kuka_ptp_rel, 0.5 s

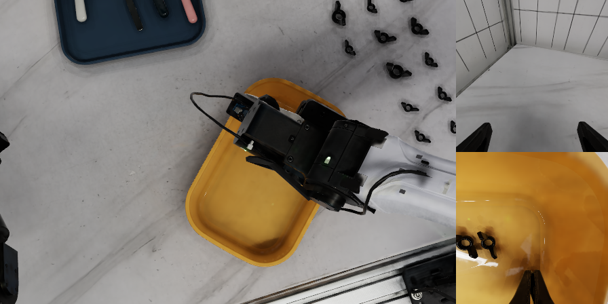R joints 44 95 52 -35 21 -2, 264 -128 30, 39 -12 -91, 63 -69 36, 6. L joints -3 91 24 48 -22 -9, 395 349 99, 89 33 -32, 35 -94 3, 91. Camera 156 8 772, 14 -3 -99, -29 -96 -1

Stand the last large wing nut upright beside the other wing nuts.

R: PTP_REL {A1 0.06, A2 -5.42, A3 10.00, A4 -15.28, A5 -0.27, A6 -0.07}
R: GRIP(0.0)
L: GRIP(91.6)
